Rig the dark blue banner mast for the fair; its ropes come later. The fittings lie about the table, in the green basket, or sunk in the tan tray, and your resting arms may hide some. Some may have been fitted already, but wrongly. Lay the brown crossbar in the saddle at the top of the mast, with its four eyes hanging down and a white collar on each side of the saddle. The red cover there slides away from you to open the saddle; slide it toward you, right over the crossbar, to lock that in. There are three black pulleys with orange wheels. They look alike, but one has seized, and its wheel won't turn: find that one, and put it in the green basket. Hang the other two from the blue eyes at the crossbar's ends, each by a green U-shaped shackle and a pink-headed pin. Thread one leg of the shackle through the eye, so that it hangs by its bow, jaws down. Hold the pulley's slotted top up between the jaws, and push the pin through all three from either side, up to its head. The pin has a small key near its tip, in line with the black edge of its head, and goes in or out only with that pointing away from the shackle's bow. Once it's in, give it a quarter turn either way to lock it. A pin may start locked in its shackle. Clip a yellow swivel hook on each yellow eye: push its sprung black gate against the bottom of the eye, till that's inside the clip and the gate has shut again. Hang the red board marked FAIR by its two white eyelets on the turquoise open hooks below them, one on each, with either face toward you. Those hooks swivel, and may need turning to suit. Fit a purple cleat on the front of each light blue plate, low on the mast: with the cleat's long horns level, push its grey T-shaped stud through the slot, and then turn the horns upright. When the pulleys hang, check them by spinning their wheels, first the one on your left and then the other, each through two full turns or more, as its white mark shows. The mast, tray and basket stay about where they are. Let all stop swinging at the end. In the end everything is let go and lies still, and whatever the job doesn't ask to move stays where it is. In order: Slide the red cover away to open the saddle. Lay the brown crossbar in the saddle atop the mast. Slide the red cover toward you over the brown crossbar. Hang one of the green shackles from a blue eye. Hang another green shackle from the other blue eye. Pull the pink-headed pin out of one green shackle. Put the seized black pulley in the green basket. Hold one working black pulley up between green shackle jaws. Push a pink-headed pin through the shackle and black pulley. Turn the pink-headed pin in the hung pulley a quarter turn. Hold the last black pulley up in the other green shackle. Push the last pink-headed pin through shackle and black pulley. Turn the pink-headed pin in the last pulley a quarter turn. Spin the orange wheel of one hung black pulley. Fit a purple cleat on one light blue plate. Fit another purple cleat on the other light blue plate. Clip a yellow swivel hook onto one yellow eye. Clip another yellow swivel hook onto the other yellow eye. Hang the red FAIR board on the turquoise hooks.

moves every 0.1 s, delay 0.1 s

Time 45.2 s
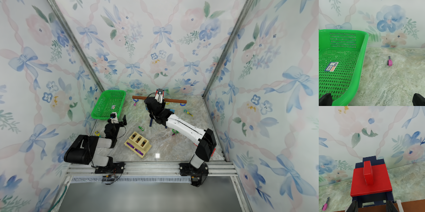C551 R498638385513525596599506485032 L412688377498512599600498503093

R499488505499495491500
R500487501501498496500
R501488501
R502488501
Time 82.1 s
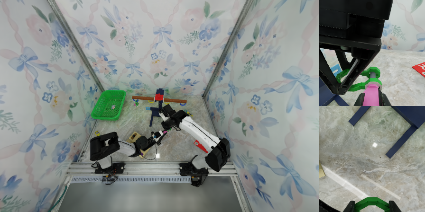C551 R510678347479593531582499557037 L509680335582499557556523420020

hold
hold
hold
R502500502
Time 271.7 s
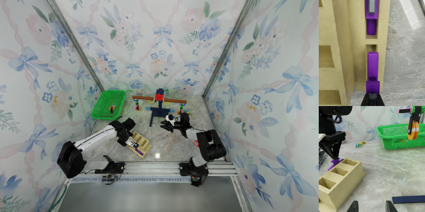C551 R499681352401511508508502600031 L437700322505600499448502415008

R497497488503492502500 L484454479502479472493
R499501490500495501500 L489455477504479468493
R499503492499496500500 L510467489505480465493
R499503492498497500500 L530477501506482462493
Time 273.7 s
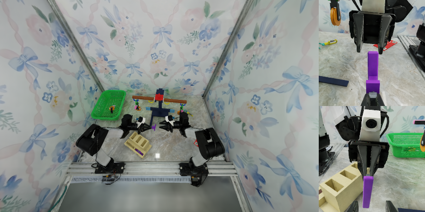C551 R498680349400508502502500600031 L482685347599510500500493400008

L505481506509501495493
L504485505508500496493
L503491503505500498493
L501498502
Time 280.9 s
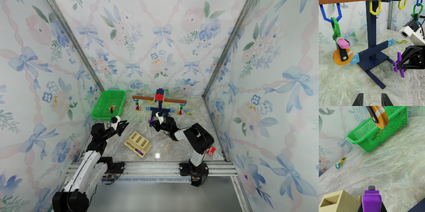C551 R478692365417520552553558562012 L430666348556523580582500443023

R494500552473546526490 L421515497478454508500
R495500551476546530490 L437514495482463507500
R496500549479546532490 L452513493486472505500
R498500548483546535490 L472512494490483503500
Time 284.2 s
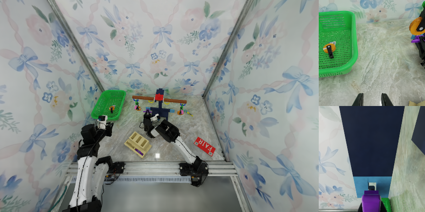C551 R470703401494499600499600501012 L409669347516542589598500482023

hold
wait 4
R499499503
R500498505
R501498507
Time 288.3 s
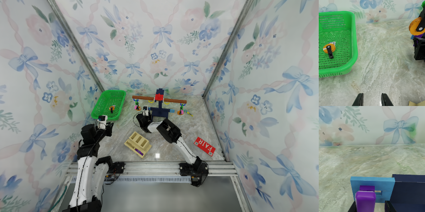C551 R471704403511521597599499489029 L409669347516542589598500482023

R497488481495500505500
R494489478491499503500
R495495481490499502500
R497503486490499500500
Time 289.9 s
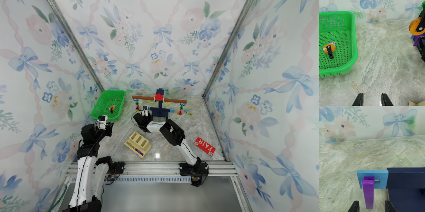C551 R469698395510531595599503489029 L409669347516542589598500482023

R501504500
R501504500
R501503500
R501503500
R501503500
R501503500
R501503500
R501503500
R501503500
R501503500
R501503500
R500503500
R501503500
R503508507506502498505
R505512513511503496505
R507514518512503495505
R508511518511503495500
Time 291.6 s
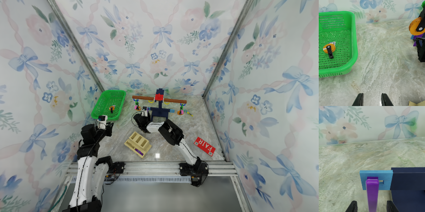C551 R468704398510525596600500490035 L409669347516542589598500482023

R509499518509503498500
R509491518507503500500
R507487513506503501500
R504488509504502501500
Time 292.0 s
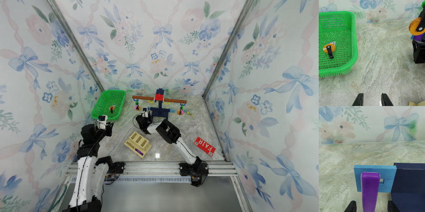C551 R470705401511520597599499489035 L409669347516542589598500482023

R502491506503502501479
R502493505502502501479
R503493505502502501488
R503494505
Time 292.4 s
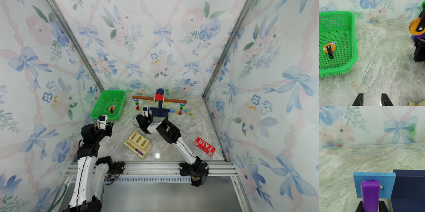C551 R469704402511519598599500489015 L409669347516542589598500482023

R503496504
R503497503
R503499502
R502500501
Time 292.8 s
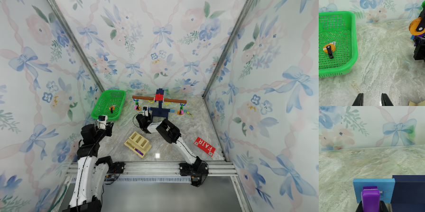C551 R470703402512518598599500488015 L409669347516542589598500482023

R502500501
R502500501
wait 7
R501500500500500500495
R501500500500500500495
R502500500
R502500500
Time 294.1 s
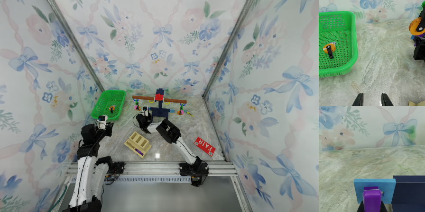C551 R470703402511518598599500488013 L409669347516542589598500482023

R502500500
R504500500500502499500
R506500500500503499500
R506500500500503499500
R506501499500503499500
R505500500500503499500
R505500500500503499500
R506500500500503499500
R506500500500503499500
R505500500500503499500
R505500500500503499500
R505500500500503499500
R505501500500503498500
R505500499
R504500500500502499487
R504500500500501500487
R502500500500500500488
R496501501500496501490
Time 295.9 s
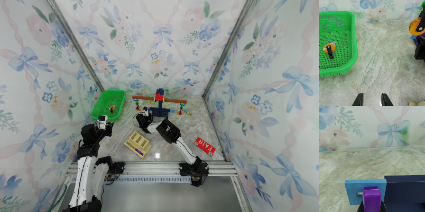C551 R472703402517517597599499483013 L409669347516542589598500482023

R495501501500495501490
R495501501500495501490
R495501501500496501490
R495501501500496501490
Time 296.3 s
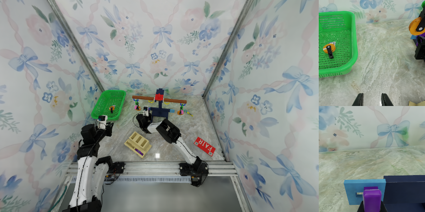C551 R472703402516517597599499484013 L409669347516542589598500482023

R495501501499496501490
R495501501499496501490
R495500501499497501490
R496500500
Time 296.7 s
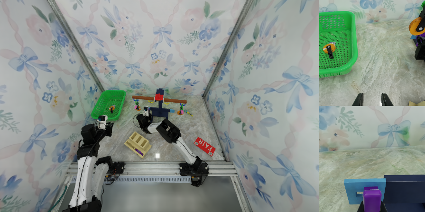C551 R472703402515517597599499485013 L409669347516542589598500482023

R494499499500497501490
R491499497500496501490
R492499497500497501490
R492499497499497501490
R492499497499497501490
R492499497499497501490
R492499497499497501490
R492499497499497501490
R492499497499497501490
R492499497499497500490
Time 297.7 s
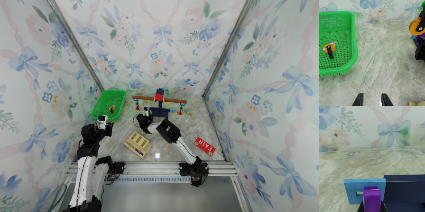C551 R472703402515516597599500485013 L409669347516542589598500482023

R493499498499497500490
R493499498499497500490
R493499498
R493499498
R495499498
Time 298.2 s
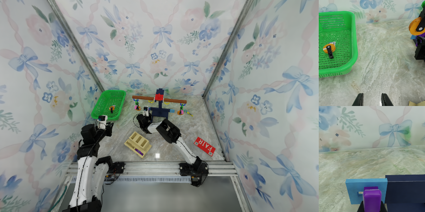C551 R471703402514517598599500486013 L409669347516542589598500482023

R497499499
hold
hold
hold
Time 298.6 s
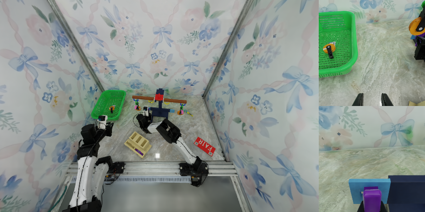C551 R471703402513518598599500487013 L409669347516542589598500482023

R501500499501501500532
R500499500501500500532
R501499500501501500525
R503497500502503500500
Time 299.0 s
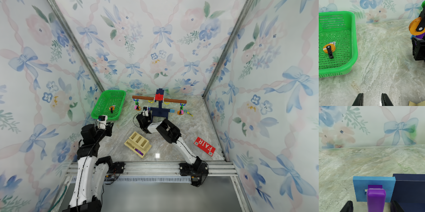C551 R470704402510519598599499490043 L409669347516542589598500482023

R504497500502503501500
R504497500502503501500
R502495493501503501500
R500494485500502501500
R498490478494500501500
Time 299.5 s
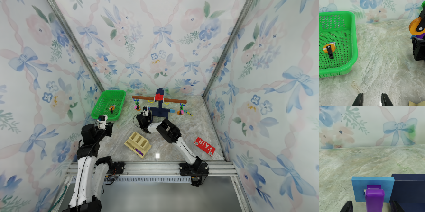C551 R470704402512519598599499488043 L409669347516542589598500482023

R497487472487499500500
R498482462483493497500
R500482454480488494500
R500490445477481490494
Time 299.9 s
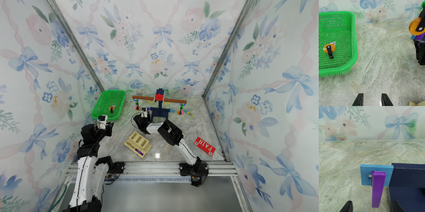C551 R468698392507530595600496494043 L409669347516542589598500482023

R499501439475478487494
R498509436473476485490
R498511434472475484493
R499510433471476483490
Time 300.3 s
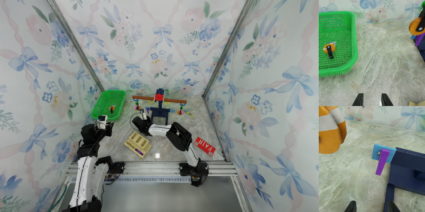C551 R466694373489552585597486521031 L409669347516542589598500482023

R502509431471476483493
R504508430471477482490
R503503430471477483493
R502499431471478484500
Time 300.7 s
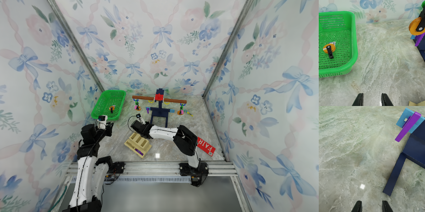C551 R464696356483572567588481543020 L409669347516542589598500482023

R504497431471479484500
R504503431471480483500
R503508431470481483500
R501517431470482482500
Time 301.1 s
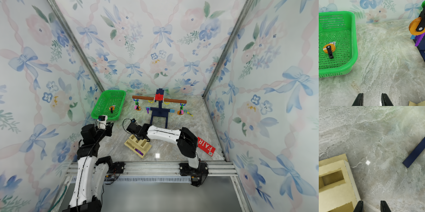C551 R460692336480589541574486566020 L409669347516542589598500482023

R499528432469483480500
R501536433469484478500
R502535435470485478500
R505526446475489481500
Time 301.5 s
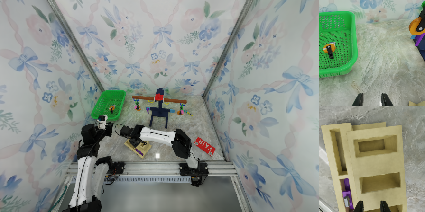C551 R456698321488598518563494578020 L409669347516542589598500482023

R508517457480492485500
R512511471486495489500
R513508481491497491500
R512507488494498493500
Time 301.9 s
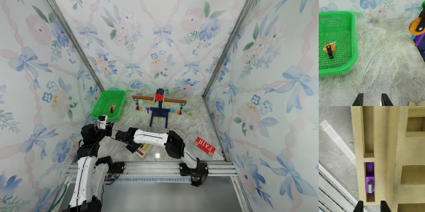C551 R455701312495600504558499582020 L409669347516542589598500482023

R509507491495498494500
R508507492495498494500
R508507492496499494500
R507506493497499495500
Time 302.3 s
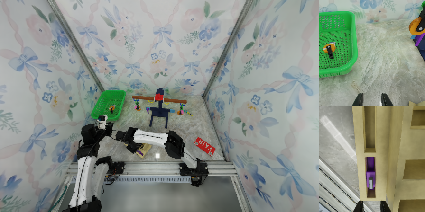C551 R456701311497600502557500582020 L409669347516542589598500482023

R506505495498499497500
R503502497
R502502499
R502502500
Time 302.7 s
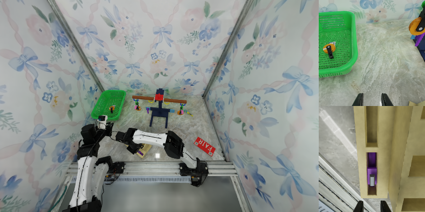C551 R457702310499600501556500583020 L409669347516542589598500482023

R501501500
R502502500
R501501500
hold
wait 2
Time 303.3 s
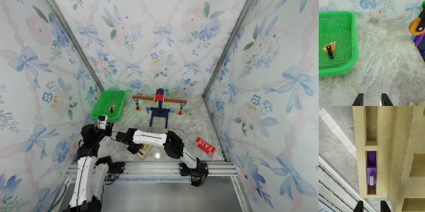C551 R458703310500600500556500583020 L409669347516542589598500482023

R499511502
R499523503
R499530503
R496529504
R492523505501501503500
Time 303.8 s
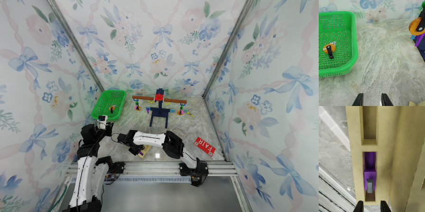C551 R459710310502600500556499583020 L409669347516542589598500482023

R492519505501501503500
R493513505
R495508504
R496504504
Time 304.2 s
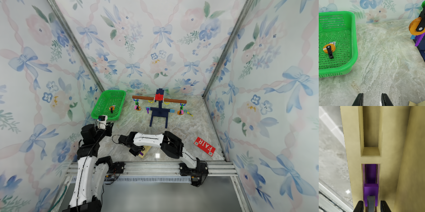C551 R458714310501600500556500583020 L409669347516542589598500482023

R498503503
R499503503
R499504503
R499503502
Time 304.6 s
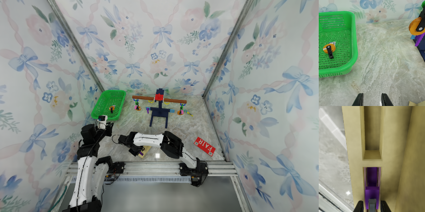C551 R457714310500600500556500583020 L409669347516542589598500482023

R500503501
R500502501
hold
hold
